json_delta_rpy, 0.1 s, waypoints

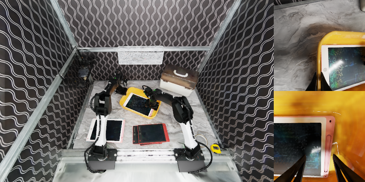R 378 -69 22, 9 0 -100, -42 -91 -4, 69. L 506 178 66, 18 -31 -93, -44 -88 20, 9. Camera -133 59 897, 63 0 -77, 0 -100 -1

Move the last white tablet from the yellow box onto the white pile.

{"right": {"position": {"x": -26.3, "y": 39.4, "z": -12.9}, "rotation": {"roll": 4.5, "pitch": 4.9, "yaw": 1.0}, "grip": 0.75}, "left": {"position": {"x": -3.9, "y": -5.7, "z": -1.9}, "rotation": {"roll": -0.1, "pitch": 0.0, "yaw": 0.0}, "grip": 0.00}}
